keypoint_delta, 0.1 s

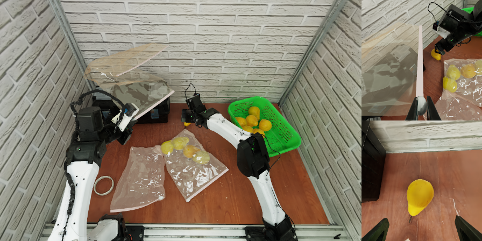R 72 785 668, -11 72 68, 99 11 5, 90. L -176 564 451, 47 42 78, 72 33 -61, 10. Camera 895, 1 78 63, 100 -1 0

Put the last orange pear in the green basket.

R488495503501489514510492505 L500500500493497506507504494
